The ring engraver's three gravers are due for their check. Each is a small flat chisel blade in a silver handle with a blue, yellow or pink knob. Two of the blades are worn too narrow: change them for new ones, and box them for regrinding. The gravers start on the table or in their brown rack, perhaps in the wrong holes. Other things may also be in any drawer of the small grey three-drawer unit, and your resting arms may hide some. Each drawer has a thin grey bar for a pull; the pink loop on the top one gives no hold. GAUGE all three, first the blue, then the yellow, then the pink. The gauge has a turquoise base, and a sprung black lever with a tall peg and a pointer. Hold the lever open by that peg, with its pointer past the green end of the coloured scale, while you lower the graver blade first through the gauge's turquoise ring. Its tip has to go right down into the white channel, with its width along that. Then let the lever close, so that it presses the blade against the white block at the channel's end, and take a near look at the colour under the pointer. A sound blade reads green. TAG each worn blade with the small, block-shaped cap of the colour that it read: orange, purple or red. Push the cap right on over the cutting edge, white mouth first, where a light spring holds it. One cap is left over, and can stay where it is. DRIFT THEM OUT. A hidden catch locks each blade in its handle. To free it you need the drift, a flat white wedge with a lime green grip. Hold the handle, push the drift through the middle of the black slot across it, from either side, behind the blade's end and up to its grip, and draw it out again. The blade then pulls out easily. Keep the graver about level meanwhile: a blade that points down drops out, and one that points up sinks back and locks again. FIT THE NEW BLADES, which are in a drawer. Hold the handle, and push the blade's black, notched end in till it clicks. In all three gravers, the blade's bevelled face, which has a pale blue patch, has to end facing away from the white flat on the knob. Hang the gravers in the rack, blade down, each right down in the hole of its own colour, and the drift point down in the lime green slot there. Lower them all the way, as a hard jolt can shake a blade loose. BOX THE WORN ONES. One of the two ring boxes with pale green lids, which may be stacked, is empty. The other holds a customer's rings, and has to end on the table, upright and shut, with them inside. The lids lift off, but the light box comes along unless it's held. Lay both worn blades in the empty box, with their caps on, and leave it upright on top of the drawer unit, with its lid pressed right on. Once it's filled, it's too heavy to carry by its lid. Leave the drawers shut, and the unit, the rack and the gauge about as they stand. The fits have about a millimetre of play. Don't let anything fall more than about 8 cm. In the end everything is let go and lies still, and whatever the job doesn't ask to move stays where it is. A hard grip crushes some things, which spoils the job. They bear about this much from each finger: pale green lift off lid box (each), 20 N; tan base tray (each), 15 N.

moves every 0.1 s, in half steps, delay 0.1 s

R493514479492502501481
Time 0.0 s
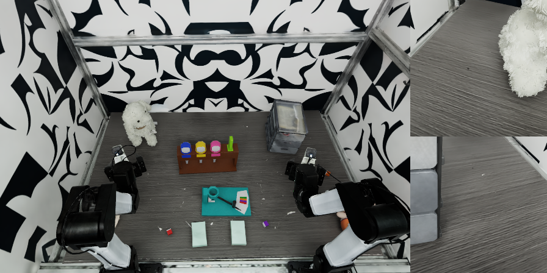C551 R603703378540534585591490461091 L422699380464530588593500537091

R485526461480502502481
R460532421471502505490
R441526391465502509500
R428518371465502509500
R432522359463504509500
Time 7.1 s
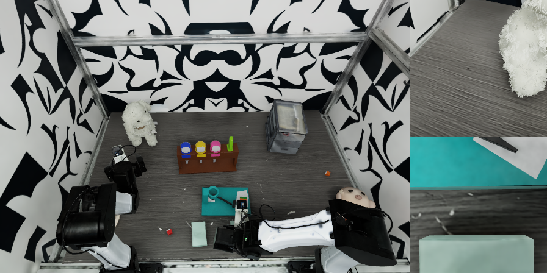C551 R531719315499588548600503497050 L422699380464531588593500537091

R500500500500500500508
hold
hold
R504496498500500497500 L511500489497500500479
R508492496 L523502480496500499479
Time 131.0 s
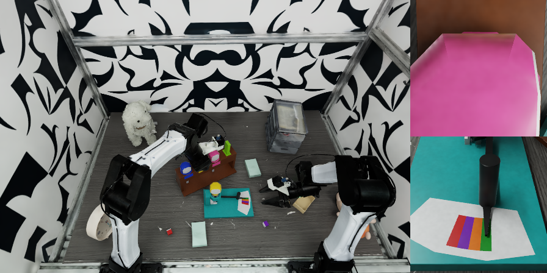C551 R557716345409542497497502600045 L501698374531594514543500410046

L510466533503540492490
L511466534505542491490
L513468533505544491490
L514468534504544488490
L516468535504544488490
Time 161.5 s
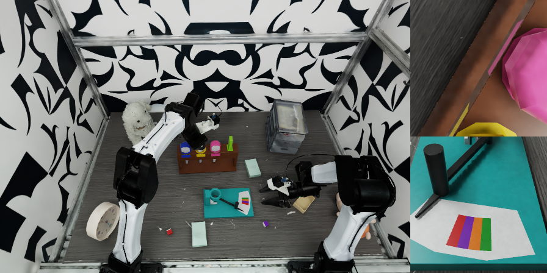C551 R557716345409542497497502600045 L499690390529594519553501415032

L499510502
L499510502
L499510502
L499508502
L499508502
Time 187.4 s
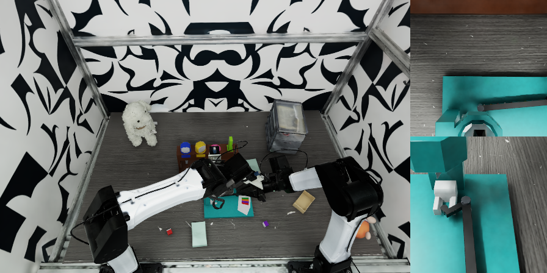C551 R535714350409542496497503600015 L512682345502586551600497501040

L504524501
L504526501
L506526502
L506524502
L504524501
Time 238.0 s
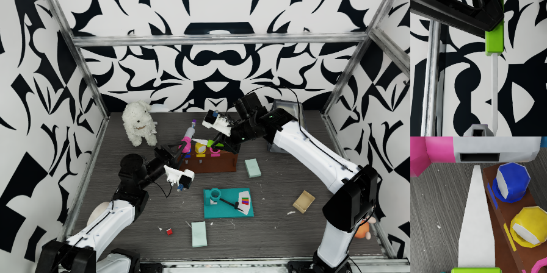C551 R510661368433572519530503595023 L487658364573501569497600501040

R483482509505496506490
R481484511505496506490
R480484512506496505490
R479480511506498505490
R476476512506498505490
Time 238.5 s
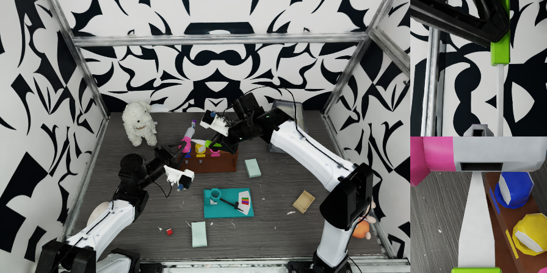C551 R508662369432572518529504596023 L487658365573501569497600501040

R477476510506498505490
R479476511506500505490
R481476511505500504490
R480476512505500504490
R480476512505502504490
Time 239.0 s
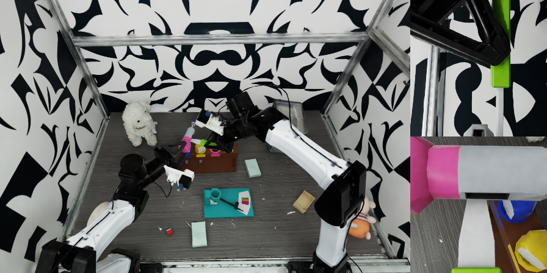C551 R504661369432571517528504596023 L487657365573501569497600502040

R480478510506502502490
R481478508506502502490
R481478511506502502490
R483478515506502502490
R483478515506502502490
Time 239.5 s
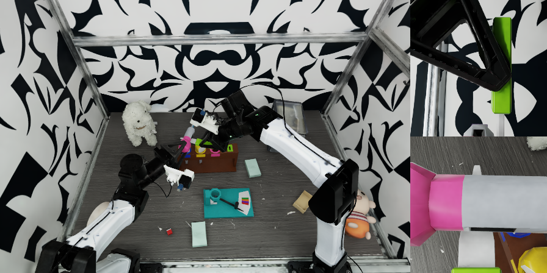C551 R500661370431570516527504596023 L487657365573501569497600502040

R483478515506502502490 L501504498
R486478512506502502490
R490478510506502502490
R493478509506504502490
R493478509507504501490
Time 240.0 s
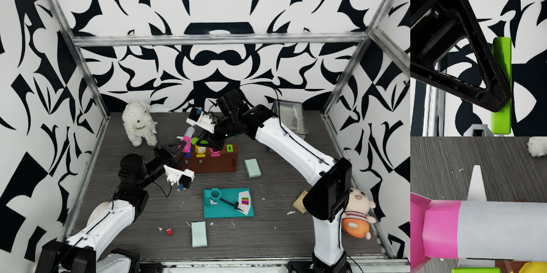C551 R497661371431570516527504596023 L487657365573501569497600502040

R491478511507502501490
R490476513509502502490
R493476512508502503490
R497476510508502503490
R497476510508502503490
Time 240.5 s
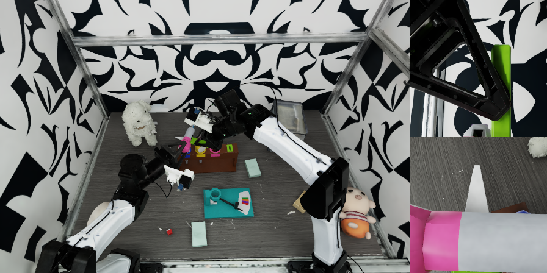C551 R496661371431571516527504596023 L487657365573501569497600502040

R497476510508502503490
R497476510508502503490
R497476510508502503490
R498476509508502503490
R498478509508502503490
R498480509508502503490
R499482507505502504490 L500506500
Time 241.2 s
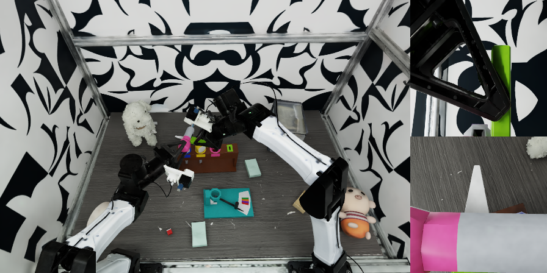C551 R495660372431571517527504596023 L486657365572500569497600503040

R499486507 L500508500
R499488504 L500510500
R499488504 L501510498
R499490504 L501510498
R499490504 L503510500
R498490503 L500510500
R496490502 L500510500
R498490503 L500510500
R498490503 L503510500
R498490503 L503510500
R497492500 L500510500
R497492500 L500512500
R497494500 L500510500
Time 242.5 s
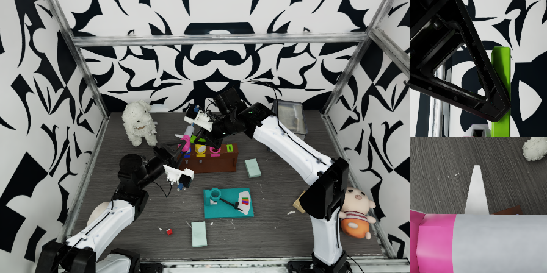C551 R495659372431571518528503596023 L486656365572499569497600504040

R497494500 L501510498
R499494502 L500510500
R503496500501504498490 L501510498
R508498499499508494490 L501510498
R510496497499510492490 L501510498
R511492496499510492490 L500508500
R511492496499508494490 L500508500
R507494498500506497490 L499510502
R507496498 L499510502
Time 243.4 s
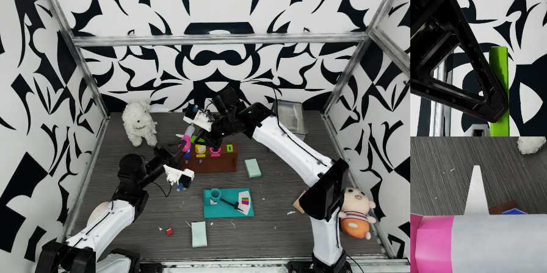C551 R496659371434573520532502595023 L487656364573499568497600504040

R507496498 L499510502
R507494498 L499510502
R505494496 L499508502
R508494496 L499508502
R510494497 L499508502
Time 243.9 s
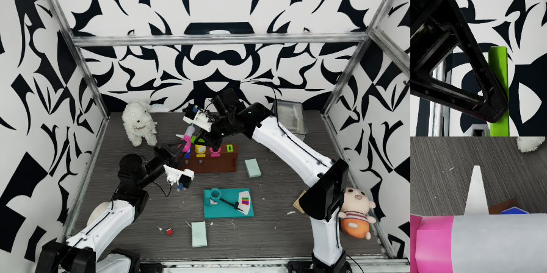C551 R496659371435573521533502595023 L487656364573499568497600504040

R512494497 L499508502
R514494495 L499508502
R516494495 L499508502
R519494495 L499506502
R522490494
R522486494
R524482496 L497496500
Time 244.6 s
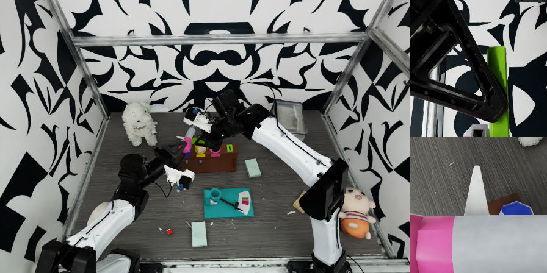C551 R496661371436574520533503594023 L487657364574501568497600502040

R524482496 L496496502
R529482495 L495496504
R533480493 L495496504
R537482491 L495494504
R539482489502496504490 L495496504
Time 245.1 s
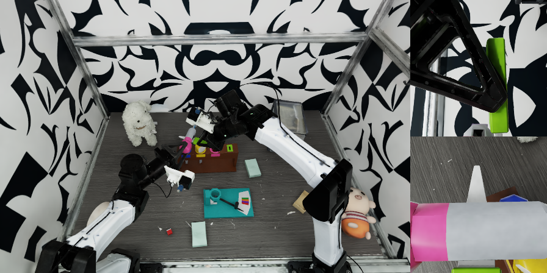C551 R498661371436574521534503594023 L487657364574501567497600502040

R537484485502496504490 L496498502
R535486484502494504490 L496498502
R532486482502494504490 L496498502
R530486481504492505490 L499496502
R530486481504492505490 L499496502
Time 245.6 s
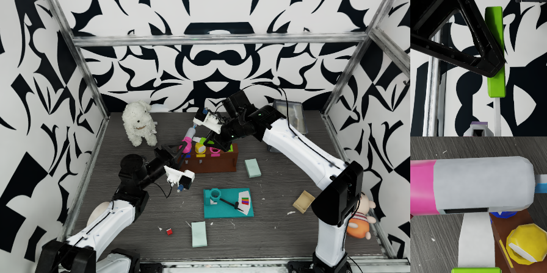C551 R504661370437574522536502593023 L487657364573501568497600502040

R530486481501490506490 L499496502
R528486481501490506490 L499496502
R527488478501490506490 L499496502
R528490476501492506490
R528490476501490506490 L500496500
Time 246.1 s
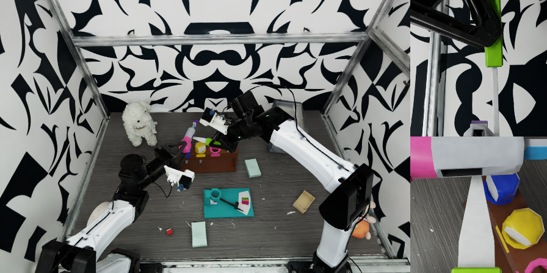C551 R509660370436573523536502593023 L486658365572502569497600500040

R524498476498490503490 L508486493507506498490
R529542469488492493490 L511448496521508496490
R528580471478492483490 L511430496529508495490
R522592472475494480490 L510430497529506495490
R518584474475494480490 L508432499528506494490
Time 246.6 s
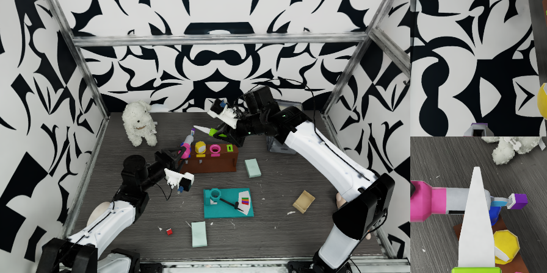C551 R511648370428563530535495594024 L486666364571511569495599490040

R515584474475494480490 L506438499526504495490
R515582474475494480490 L506448499521502496490
R515582474475494480490 L501466498514500498490
R517578475475496483490 L500484500507500498490
R513568480477498484490 L499498502
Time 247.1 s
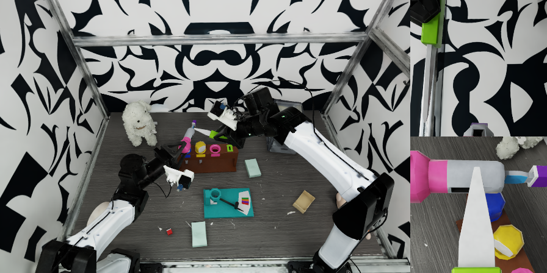C551 R512651369429565527533496594024 L486657364573501569497600502040

R511550486483498489490 L499506502
R506530492489500491490 L499510502
R505514494494500495490 L499510502
R502504497 L502510501
L502512501
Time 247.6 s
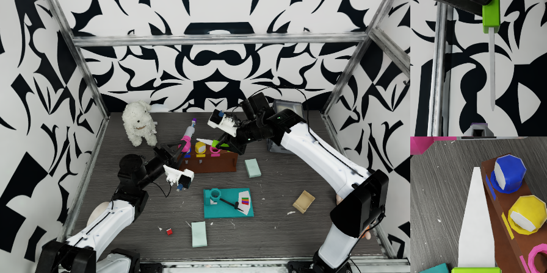C551 R514659366433572521532503595024 L486656364573499568497600504040

R498496503 L499510502
R498494503 L498510503
R498494503 L499510502
R498494503 L502510501
R498492503 L500508500
R498492503 L500506500
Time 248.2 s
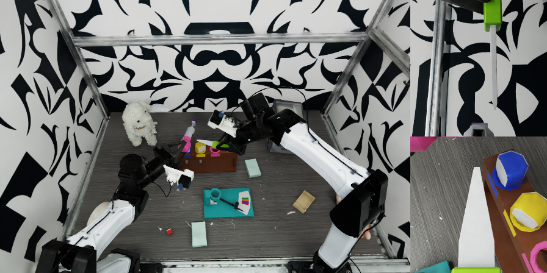C551 R514659366434572520532503595024 L487657365573500568498600503040

R498492503 L497504500
R499494502 L500504500
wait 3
R497492500500500503490
R494486501
R488472503501500506490
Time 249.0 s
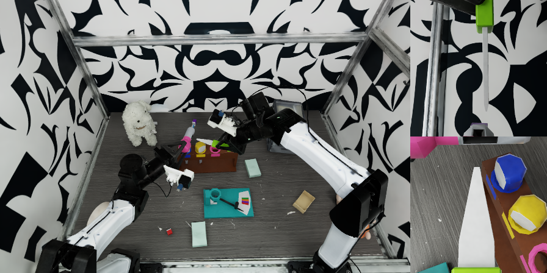C551 R514658366433572521532503595024 L487657365573501568497600502040

R482462504501500508490
R486470502499500507490
R488482499
R492496494
R493504492
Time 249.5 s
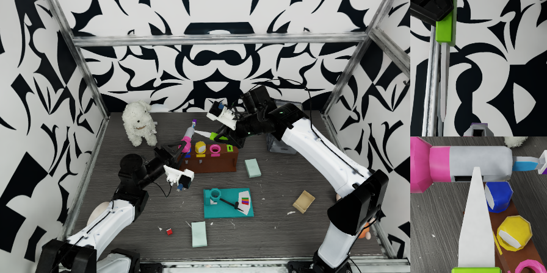C551 R512651369431568524533500595024 L487657365573501568497600502040

R495506491
R495506491
R495504491
R495504491
R495504494
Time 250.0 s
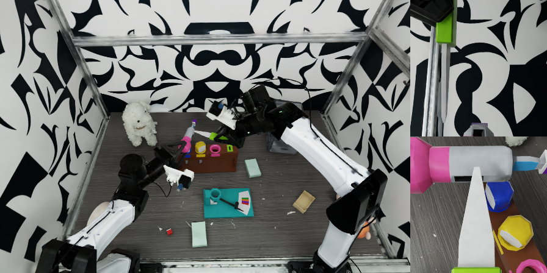C551 R512652369431569523533501594024 L487657365573501568497600502040

R495504494
R498504496
hold
hold
hold
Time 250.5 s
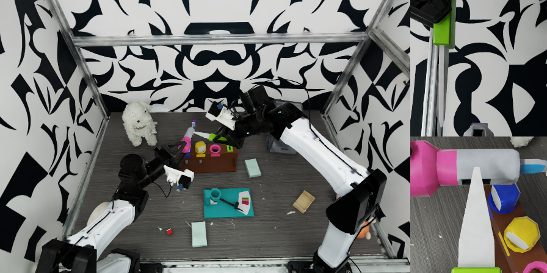C551 R511652368430568522532503595024 L487658365573501568497600502040

R500508500501500498490
R500514500
R500518500502500497490
R502522501
R500518503505498496490
R502516504505498496490
R502514504507498498490
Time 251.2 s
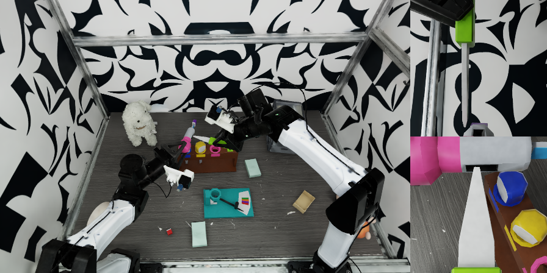C551 R511656367431570520532505595024 L487658365573501568497600501040

R502518504505498496490
R502514504505498496490
R502504504507498498490
R501502506508498499490
R501502506507498498490
R501502506507498498490
R502502504507498498490
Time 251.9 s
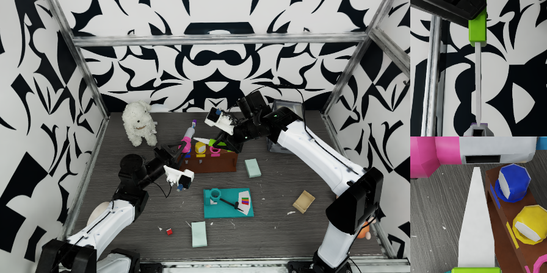C551 R511658367432571519532505595024 L487658365573501568497600501040

R502502504507500498490
R502502504
R502500504
R503494502
R502494501
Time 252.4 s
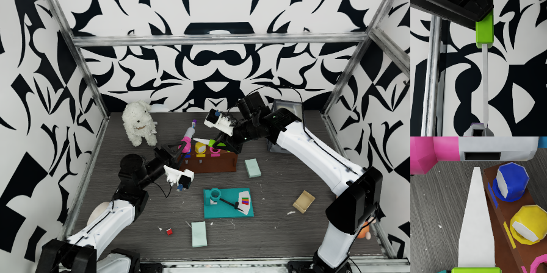C551 R511659367433571520531503595024 L487658365573501568497600501040

R503494500
R501494498
R501494498
R501494498
R501494498
R501494498
R501494498
R501494498
R501496498
R501496498
R501496498
hold
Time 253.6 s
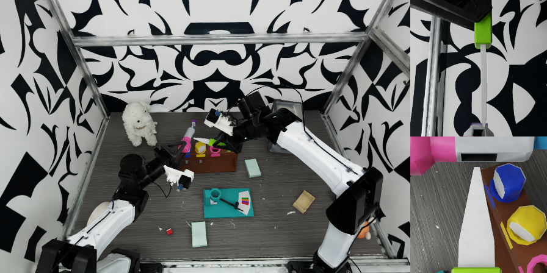C551 R511658367433571521531502595024 L487658365573501568497600502040

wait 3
R497500500
R496500502
R496498502
R496498502
R493498502
R492500504
R489498504500498500490
R488498506
R487498507
R484502508499498502490
R480508510500498503490
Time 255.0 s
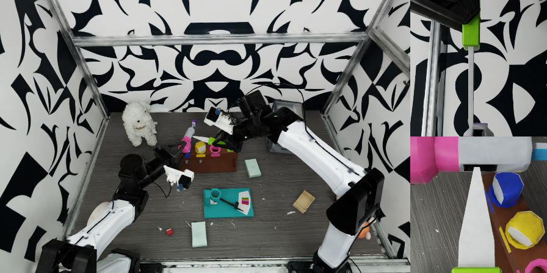C551 R511656367432570522531500595024 L487658365573501568497600502040

R477512513500496503490
R475516513
R475520513499496504490
R471522515
R469524514
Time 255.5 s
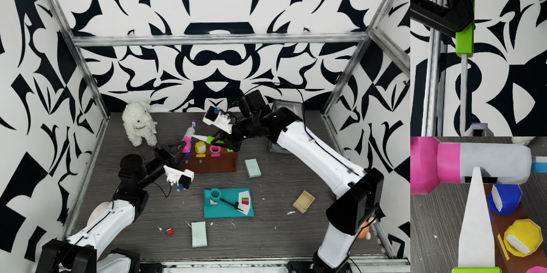C551 R509655368431569522530499595024 L487658365573501568497600502040

R467526513
R465522513
R463520512 L501496498
R461520511 L502496497
R464522510493500499490 L502494497
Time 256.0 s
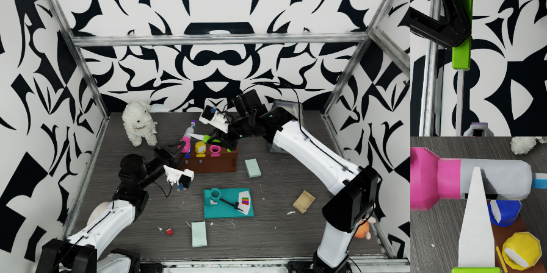C551 R506656369430567522529498596024 L486658365572501569497600501040

R469522514493500499490 L501494498
R471520515494502498490 L501494498
R472522516494502498490 L500494500
R472522514494502498490 L499494502
R473522515494502498490 L499496502
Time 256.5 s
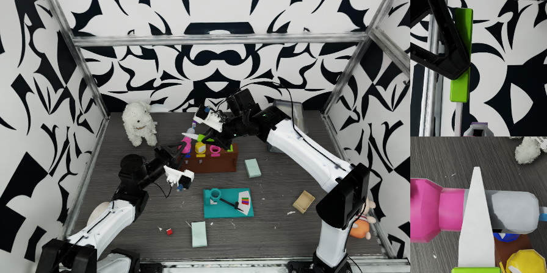C551 R501655370429567521528499596024 L487658364573501568497600501040

R473522515494502498490 L499496502
R473522515494504498490 L500496500
R477524513494504495490 L499496502
R480524512494504495490
R482524514494502495490 L499496502
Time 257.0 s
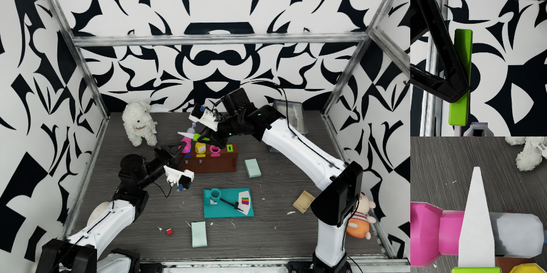C551 R498655371428566521527499596024 L487658364573501568497600501040

R485524513494502495490
R485526513495502496490
R484526511495502496490
R485526509494502498490
R487526510494502498490
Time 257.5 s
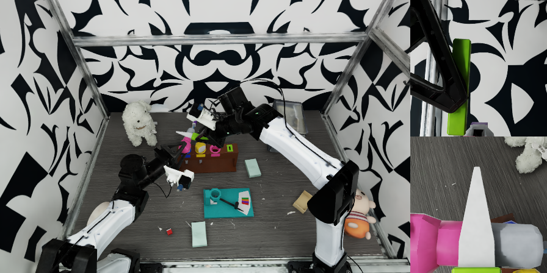C551 R497655371428567521527499596024 L487658364573501568497600501040

R489524511494504498490
R489524511495502496490
R489524511495502496490
R490524510495502496490
R496522505495502496490 L500496500
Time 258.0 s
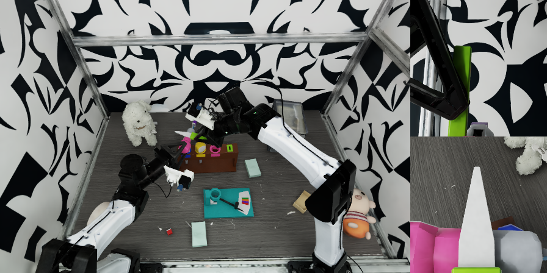C551 R495656372428567521528499596024 L486659365573502569497600500040

R499518502 L501492498
R499514502 L501488498
R499512502 L501488498506500499490
R502512501 L501488498506500499490
R502510501 L501486498506500499490
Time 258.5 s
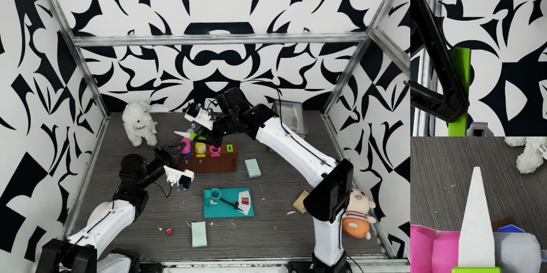C551 R495657372429567521528500596024 L486659365572503569497600499040

R503510500 L500486497506502499490
R501510498 L500486497506502499490
R501510498 L501488498506502499490
R501510498 L502486497506502499490
R501510498 L502488497506502499490
R501508498 L502488497506502499490
R501508498 L502488497506502499490
R501508498 L501488498506502499490
R501508498 L501488498
R501508498 L502488497
R500500500500500500490 L502488497506502499490
L502488497
L501488498
L501488498
R507504498498504496490 L501490498
R512508497495510491490 L501490498
R512508494493512489490 L501490498
R513508493494512488490 L501492498
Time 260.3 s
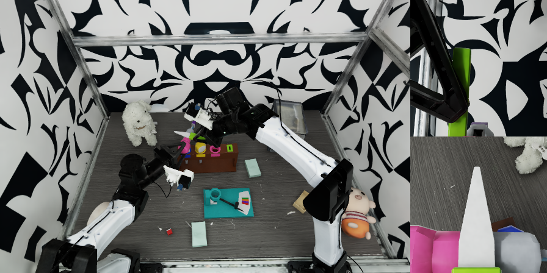C551 R495656372429567522529500596024 L486659365572503569497600499040

R512512494493508489490 L500496500
R514516495495506491490
R512518497493504492490
R512518497493504492490
R512518497493504492490
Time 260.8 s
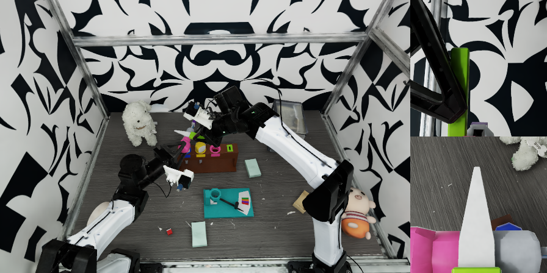C551 R495655372431568523532500595024 L486658365572501569497600501040

R512518497493504492490
R512518497495504494490
R515518497495504494490
R518520496495504494490
R521520496495504494490
R524520496495504494490
R528518494493504492490
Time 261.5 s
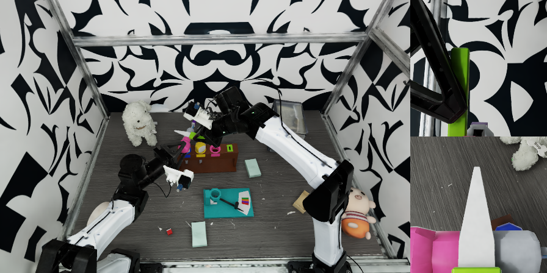C551 R495655372431568523532500595024 L486658365573501569497600501040

R531518493493504492490
R532518492493504492490
R533518490493504492490
R533516490493504492490
R540516488493504492490
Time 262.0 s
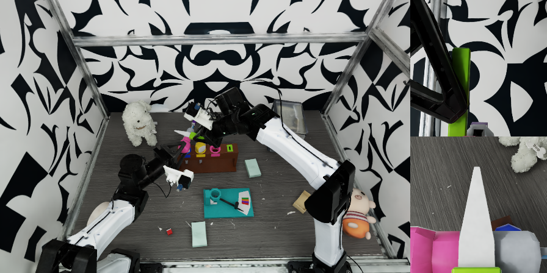C551 R495655372430567524532499595024 L486658365573501569497600501040

R547516486492502491490
R552516485492502491490
R555516485492502491490 L496500505
R558516484492502491490 L494500505
R559516485493502489490 L492500507
